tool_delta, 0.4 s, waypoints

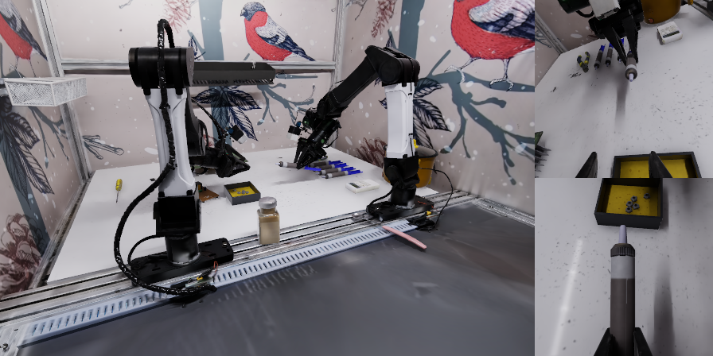R 106 311 914, -62 70 -35, -47 3 88, 18. L -75 279 832, 79 33 52, 39 37 -84, 40. Camera 390, 0 37 93, 100 0 0

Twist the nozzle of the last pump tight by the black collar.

R444480450498487499482 L505507481498502501501
